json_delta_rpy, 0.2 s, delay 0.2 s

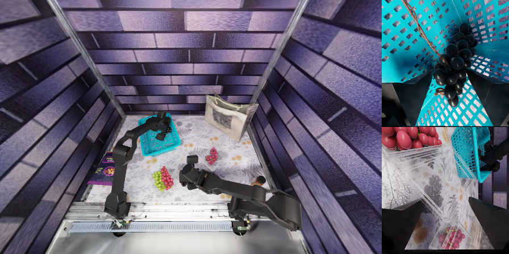R 208 -52 90, 64 36 -68, 73 1 68, 86. L 537 135 35, 45 -13 -88, 83 -30 47, 68. Camera -52 -69 795, 64 0 -77, 1 -100 0

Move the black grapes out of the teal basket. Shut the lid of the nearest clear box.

{"right": {"position": {"x": -12.2, "y": 19.2, "z": 24.4}, "rotation": {"roll": -0.2, "pitch": 0.2, "yaw": 3.5}}}
